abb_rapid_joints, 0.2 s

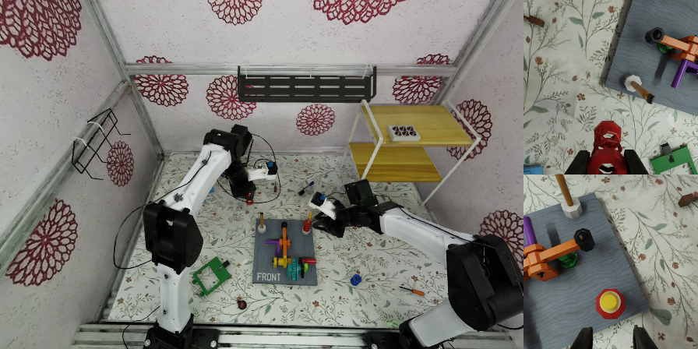R joints 19 94 56 -20 -32 -38, 335 -98 107, 27 63 -73, 91 -40 -1, 33. L joints -19 118 118 -83 13 53, 385 132 195, 6 -25 -97, -96 -28 2, 24. Camera -74 76 833, 65 2 -76, 2 -100 -1
T_ROB_R: MoveAbsJ [18.8,93.8,55.5,-19.9,-31.6,-37.6], vmax, fine, tool0;
T_ROB_R: g_MoveTo 32.7;
T_ROB_L: MoveAbsJ [-19.1,118.1,118.5,-83.1,13.0,53.3], vmax, fine, tool0;
T_ROB_L: g_MoveTo 23.8;

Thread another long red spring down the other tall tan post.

T_ROB_R: g_MoveTo 32.2;
T_ROB_L: MoveAbsJ [-23.5,112.6,113.9,-79.8,11.8,45.8], vmax, fine, tool0;
T_ROB_L: g_MoveTo 0.0;
